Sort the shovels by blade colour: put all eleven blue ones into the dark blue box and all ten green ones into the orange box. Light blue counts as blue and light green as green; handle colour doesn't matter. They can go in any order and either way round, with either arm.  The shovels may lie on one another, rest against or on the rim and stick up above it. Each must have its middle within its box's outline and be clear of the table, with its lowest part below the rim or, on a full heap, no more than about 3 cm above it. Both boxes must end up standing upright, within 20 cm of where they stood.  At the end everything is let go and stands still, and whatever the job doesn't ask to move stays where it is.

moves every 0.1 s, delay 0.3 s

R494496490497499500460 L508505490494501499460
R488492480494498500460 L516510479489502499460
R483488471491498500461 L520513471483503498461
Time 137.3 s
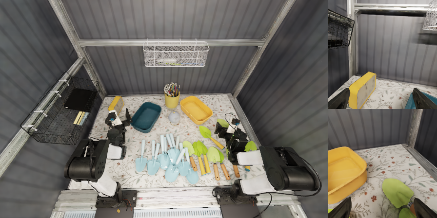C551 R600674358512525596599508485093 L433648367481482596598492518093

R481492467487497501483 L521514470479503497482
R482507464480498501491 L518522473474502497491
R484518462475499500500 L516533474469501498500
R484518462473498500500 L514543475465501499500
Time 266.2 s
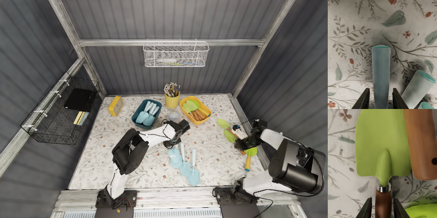C551 R619697328494598518595501530028 L510695334492597521595501532027

R500500500500501500479 L500499500500500500481
R490491497 L500487500
R481483494 L500476500
R478465493 L500461504
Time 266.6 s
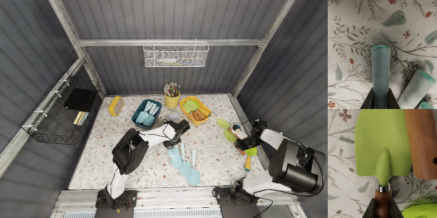C551 R619697328494598518596501529022 L510695334492597521595501532020

R483450495 L498450507501502499490
R489442503501500500490 L493450513501504499490
R491440512 L488453516501507500490
R486452520500498501490 L484461521502509500490
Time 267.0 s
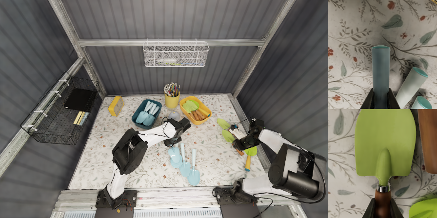C551 R613692326494598517595501530022 L511690335491598520595502531020

R481464523499497501490 L483467524502511500490
R478480527498497502490 L483474527502513500490
R478489531498497502490 L485478530503515500490
R479493535500497501490 L487483532503516500490
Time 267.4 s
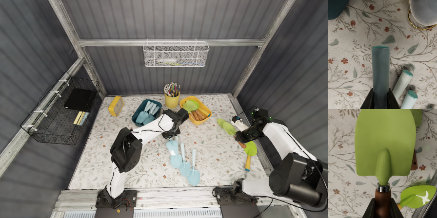C551 R610675332495598521595499532022 L507680342492597521596502527020

R479493539502497501490 L488489533503517500490
R479493541503497501490 L489493534503517500490
R480493543504496501490 L489496534503518500490
R480493544504496501490 L490496536503518500490
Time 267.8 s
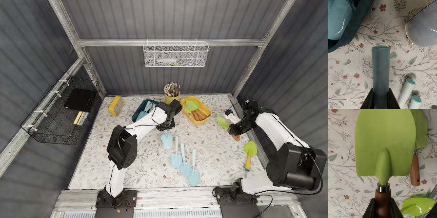C551 R603673340492598518593501536022 L502675351494597523598502518020

R479493544504496501490 L492494537504519499490
R478493544504495501490 L493493539505519499490
R478494543504495501490 L492493538505519499490
R478494542503495501490 L492493538505518499490
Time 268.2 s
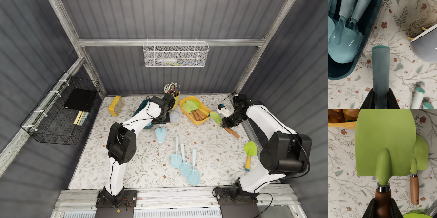C551 R595673354490598518591502541022 L495674362496597524600504502020

R478494542503495501490 L492493538504518498490
R477495541503495501490 L492494537504517498490
R477495541503495502490 L491494536503517499490
R477496540502495502490 L491496534503516499490
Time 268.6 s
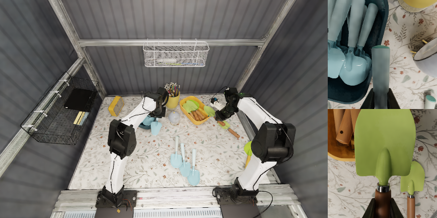C551 R588673367489597520588501547022 L490673373500596527599504487020

R477496540501496502490 L490497533503515499490
R476501538501496502490 L490504530503514499490
R476504533500496502490 L491508528504512499490
R483505520499497502490 L496508519504509498490
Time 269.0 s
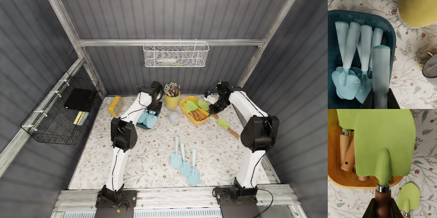C551 R581673381487597522586499551022 L485672386504595530597504474020

R487511513499498502490 L500511514503507498490
R491513508 L504510513503505498490
R491514511 L505513512502504498490
R490514513 L504516512501503498490
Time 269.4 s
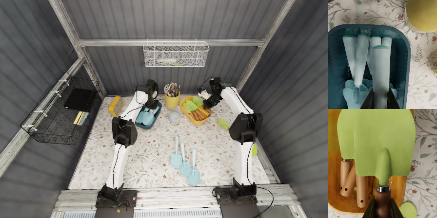C551 R575675391486596523584499554022 L480675393506595530594504466020

R492512513502498502490 L504512511502502498490
R493508511503499502490 L504505511504501497490
R495505510504499502490 L505500510505501497490
R496506509504499502490 L505502508504501497490
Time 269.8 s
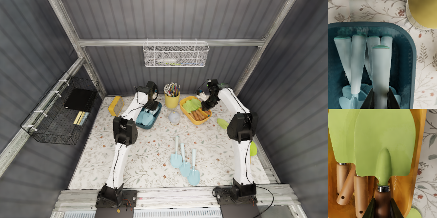C551 R573680392487597519584501554022 L480681393507596527593504463020

R496508506503499502490 L505500507504501497490
R496506506503499502490 L504499507505500498490
R497502506503499502490 L503498506504500498490
R498499504 L503494506504500498490
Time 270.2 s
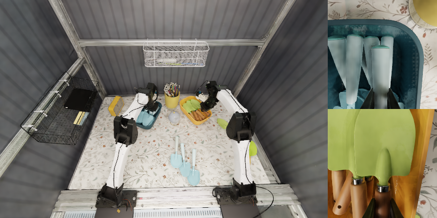C551 R573684393486597520584501554022 L480684394507596527592504462020

R498498502 L503494505504500498490
R499498502 L503494505504500498490
R499498502 L503494505504500498490
R499498502 L503494505503500498490
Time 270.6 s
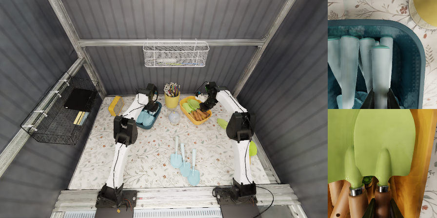C551 R572685394485597521584501554022 L480685394508596528592503462020

R499498501 L503494505503500499490
R499498501 L502494504
R499498501 L502494504
R500498500 L502495504
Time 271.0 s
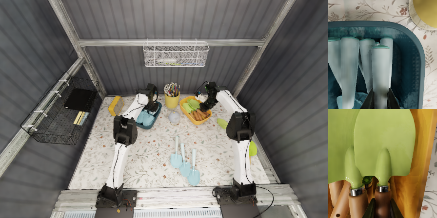C551 R572685394485597521584501554022 L480685395508596528592503462020

R500498500 L502495504
R500498500 L502495503
R500498500 L502495503
R500498500 L502495503
R500498500 L502496502
R500498500 L502496502
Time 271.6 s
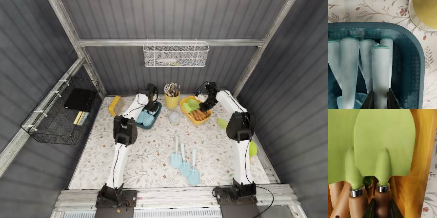C551 R572686394484596522584501554022 L480685395508595529592503462020

R500498500 L501496502
R500498500 L501496501
R500498500 L501496501
R500498500 L501497501
R500498500 L501497500
R500498500
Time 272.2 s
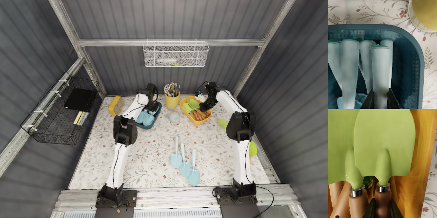C551 R572686394484596522584501555022 L480685396509595530592504462020

R500498500
R500498500
R500498500
R500498500
R500498500501500500514 L499499499500500500514
R500498500500500500513 L499500499499500500513
R501499500500500500511 L499501498499500500511
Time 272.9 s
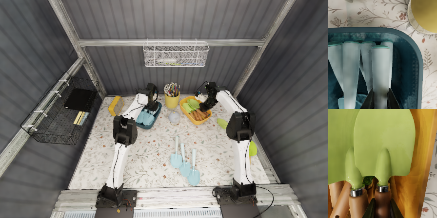C551 R572686394484596522584501555022 L481684396509595531592504462020

R500499500 L499502497
L499505496
L499505496
R501485501 L500489495499500500500
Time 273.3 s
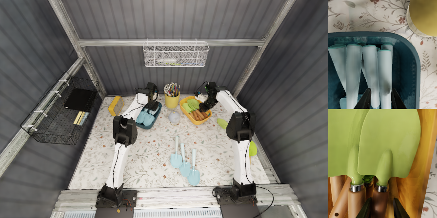C551 R572685394484596521584501555034 L481683397509594532592504462031

R501472500 L501472494501500500500
R506462497 L506462487501499499500
R511465490 L510457481
R518480478496501499500 L515467470499497500500
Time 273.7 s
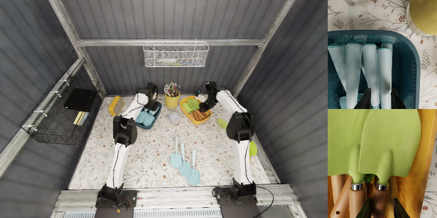C551 R572683394484596522583501555034 L481682396509595531592504462031

R523486473496501499500 L520480464497496501500
R528490473497502500500 L521497459496494501500
R529494476 L519507460497493501500
R528500479 L517509465499491501500
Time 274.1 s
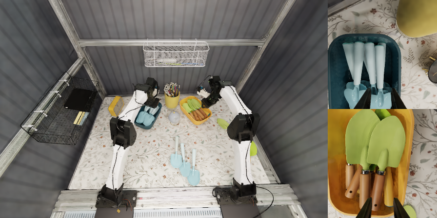C551 R574672392484596523583500555034 L484668391511593535593503463031

R526504480501501500500 L518504472503490501500
R525504482 L519500475505489500500
R525503484502501500500 L519500473505489500500
R526502485 L518501472505489500500
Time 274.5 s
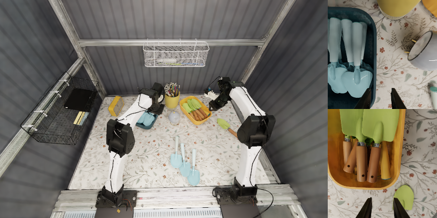C551 R584669382485597521585502553034 L491669375510595529594501465031

R527503483502501501500 L518502473505488500500
R527505481 L517504473504488500500
R526505481502501501500 L517505472504488500500
R525505481 L516507471504488501500
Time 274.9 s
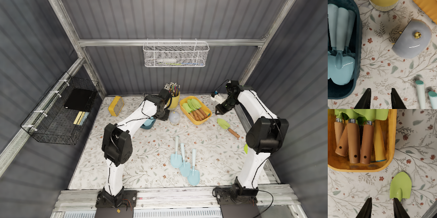C551 R592668374486597521586501551034 L499668364509594532596501471031

R524506481501501500500 L515508470504487501500
R525508481 L515508471504487501500
R525509481501501500500 L514510471504487501500
R525511479 L513511471504488501500
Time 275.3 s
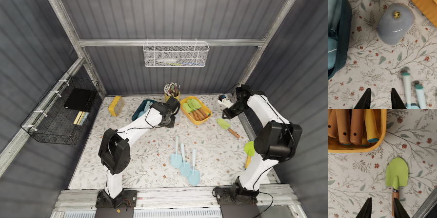C551 R601669366486597522587501549034 L506668352508594534597500478031

R525511479 L512512470504488502500
R525511480501500501500 L512511470504489502500
R524512480 L512511471504489502500
R515510487 L505509483504491502500
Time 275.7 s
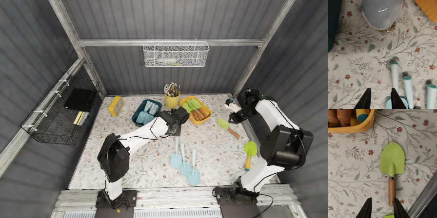C551 R610670359487597523589501546034 L513670340506593536599499484031

R512513490 L503511486504491502500
R510514492 L502513488503492503500
R510516490 L502514487503493503500
R509513492 L501512490503494503500
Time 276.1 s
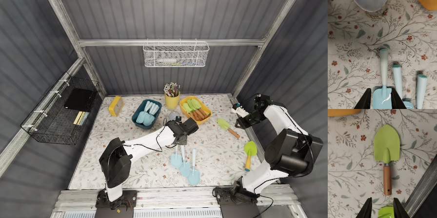C551 R618672352488596523589501545034 L520672329505593537599499489031

R506513498 L498517496503495504500
R501514501 L495519503503496504500
R499516502 L495520505503497504500
R499516501 L495520505502497505500
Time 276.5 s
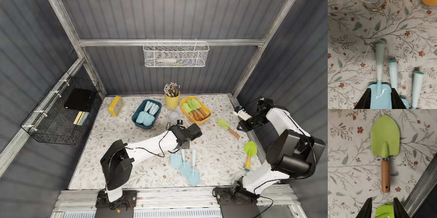C551 R621675349487596523589501546034 L522674325505592538600498493031

R499515502 L496520505502497505500
R499516501 L496521505502497505500
R499517501 L495525504501498506500
R499517500 L494525504501498507500
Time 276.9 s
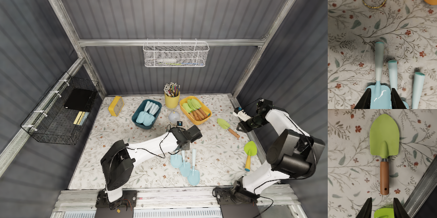C551 R621677349487596524589500547034 L523676325505592539600497495031

R499515500 L493523504501498507500
R499513500 L493520503501498507500
R499512500498501502500 L492519503501498507500
R498513499497501502500 L492518503501498507500
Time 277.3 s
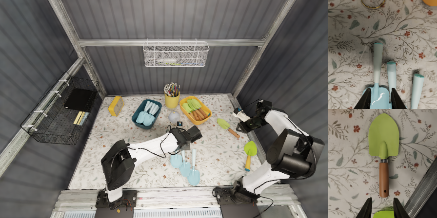C551 R621678350488596525588499547034 L523677325506591540600495495031

R498512499497501502500 L492518503501498507500
R499510499497501502500 L493516502500499506500
R499507499 L495510501500499504500
R499503499 L498503501
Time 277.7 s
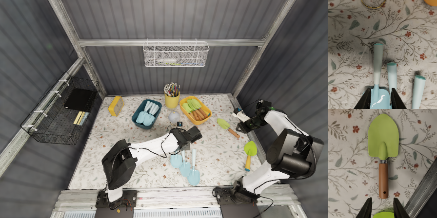C551 R621679350488596525588499547034 L523679326504591540600497496031

hold
hold
hold
hold
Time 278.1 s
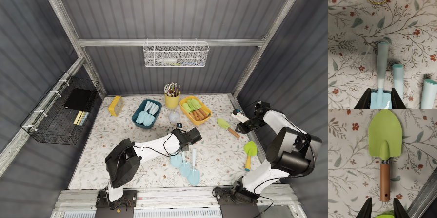C551 R621682350486596524588501547034 L521682326500591541600501497031

R499512504494499497500 L500512502501503500500
R499522508488498494500 L499523504501505500500
R502522508488498493500 L499523504501506500500
R503519507490498492500 L503521505501506499500
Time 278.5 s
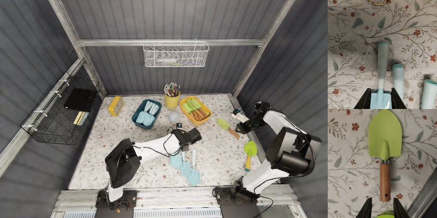C551 R621682350486596523589502546034 L521682326500591541600501497031

R505513503493499492500 L506516508502505498500
R506511504494499492500 L505515508502504498500
R505512505494499493500 L503515507501503499500
R504507505496499494500 L502510506
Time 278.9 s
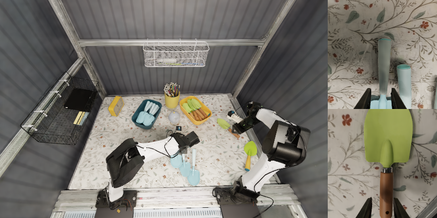C551 R620691352489599512588504548034 L520690326501591541600503492031

R505505505498500495500 L502508506
R505503505500500495500 L501507506
R504504505500499496500 L500509505
R503507505500499496500 L499510504
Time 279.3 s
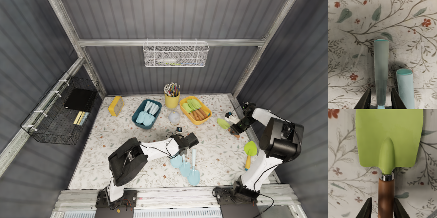C551 R620695352492599506588504548034 L521694327502591542600502490031

R503509503500499497500 L499510504
R502508502499499497500 L499508504
R502506501 L499505503
R502504500499499497500 L499503503
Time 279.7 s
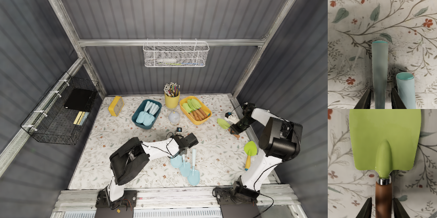C551 R620697353493599507588503548034 L522696327502590543600502490031

R502502500 L499502502
R502501500 L499502502
R502501499 L498502502
L499502501
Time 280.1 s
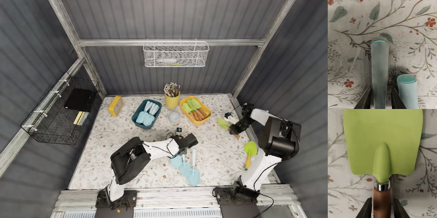C551 R620698354493599507588502548034 L522697328503590543600502490031

hold
hold
hold
hold
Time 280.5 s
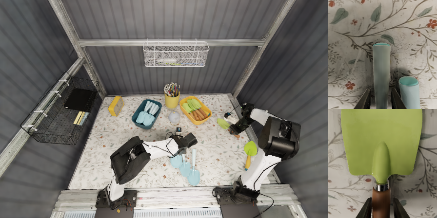C551 R621698354495600507588501548034 L521697329502590543599502490031

hold
hold
hold
hold
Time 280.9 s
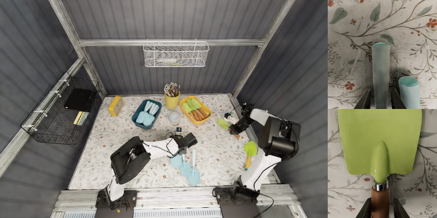C551 R621698354496600507588500548034 L521698329503590543599502490031

R499500500500500501467 L500500500500500499468
R499500500500500501467 L500500500500500499468
R499500500500500501479 L499500500500500500482
R499500500500500501478 L499500500500500500482
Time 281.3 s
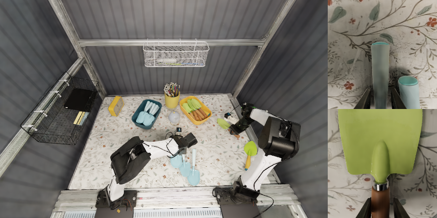C551 R621698354496600507588500548028 L521698328503591542599502489025

R499500500500500501478 L499500500500500500482
R499490500 L500486500
R499481500 L499473500
R499467500 L500454500
R500454502 L501436501
R500444504 L503421504502501497490
R499438502504500500490 L501418503502502497490
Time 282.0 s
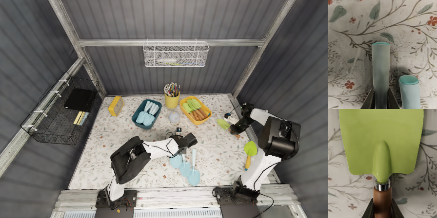C551 R621698353495600505588502548023 L521697328502591541599503489019

R494436502505500501490 L492427506501503499490
R488437502505500501490 L484437510499504501490
R480447505505499502490 L476453518499504502490
R474456507504499502490 L472462524499505501490
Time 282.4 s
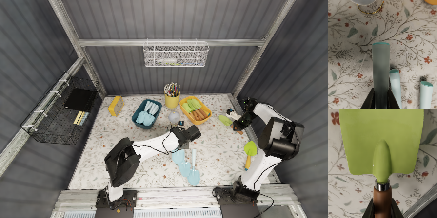C551 R621687354495600505588502548023 L523678330505590542599500488019

R470467509504500502490 L471474527500506501490
R469472511505501502490 L474479529501507499490
R469479513506502502490 L478481530502508498490
R470482515506503502490 L481482532503508497490
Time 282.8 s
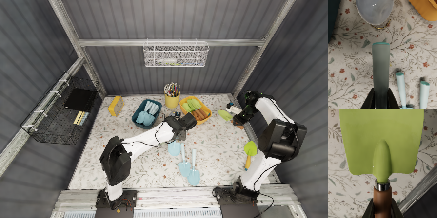C551 R616675357494600507586502551023 L516669337503592540599502487019

R471484518507503502490 L482483534504508496490
R471485521508503503490 L482485535504508496490
R471489522508502503490 L483487536504508496490
R471491523507502503490 L484489537504509497490
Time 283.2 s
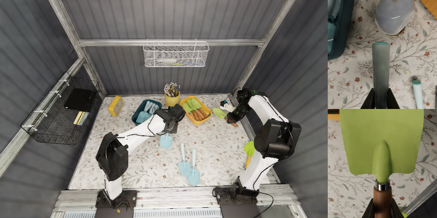C551 R606673360493599508585502552023 L506669347503593537599504484019

R471493525507502503490 L486491538504509497490
R471493526507503503490 L486493540504509497490
R471493525508503503490 L486493540503508497490
R470493525508503503490 L485493540503508497490
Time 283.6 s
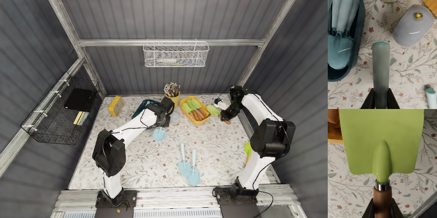C551 R596672364491599510585502553023 L497669357506593537598502480019

R470492525508502503490 L485492540504508497490
R470492527508502503490 L484493539504508498490
R470492527508502503490 L484493539504508498490
R470492526508502503490 L484493540504508498490
